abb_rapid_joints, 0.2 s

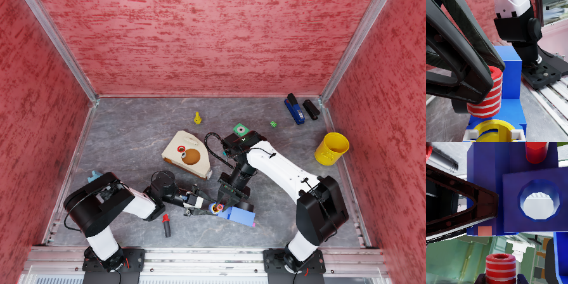R joints 35 98 78 -86 -47 51, 141 -57 179, -57 48 -67, -47 -86 -22, 19. L joints -42 104 25 68 62 24, 149 -35 123, -26 -96 -10, -93 28 -24, 36. Camera -83 -38 924, 52 1 -85, 1 -100 -1
T_ROB_R: MoveAbsJ [35.2,97.6,78.4,-86.2,-46.7,51.1], vmax, fine, tool0;
T_ROB_R: g_MoveTo 19.0;
T_ROB_L: MoveAbsJ [-42.0,104.3,25.3,67.8,62.2,23.8], vmax, fine, tool0;
T_ROB_L: g_MoveTo 35.9;

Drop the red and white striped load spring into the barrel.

T_ROB_R: MoveAbsJ [35.2,98.0,76.6,-84.0,-49.6,50.6], vmax, fine, tool0;
T_ROB_R: g_MoveTo 0.0;
T_ROB_L: g_MoveTo 0.0;
